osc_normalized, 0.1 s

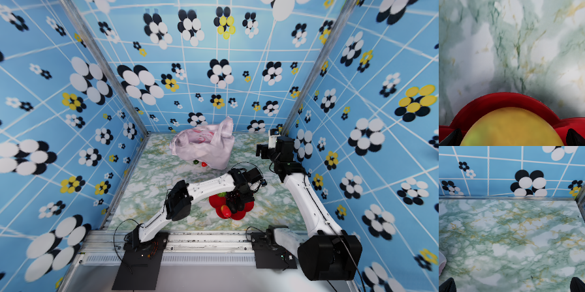R 396 -304 254, 86 1 -50, 1 -100 0, 92. L 224 -206 56, 11 -32 -94, -98 -19 -5, 88. Camera -47 -53 799, 64 0 -77, 0 -100 0

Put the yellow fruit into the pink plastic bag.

[0.000, 0.000, 0.000, 0.000, 0.000, 0.000, -1.00, 0.000, 0.000, 0.000, 0.000, 0.000, 0.000, -0.85]
